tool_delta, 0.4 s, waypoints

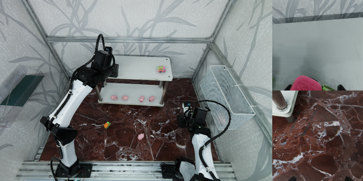R 296 755 385, -5 72 69, 100 0 7, 53. L -132 505 570, 13 52 84, 99 0 -15, 49. Camera 894, 0 78 62, 100 0 0

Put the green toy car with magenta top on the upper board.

R500500500500500500501 L500493525510508496496
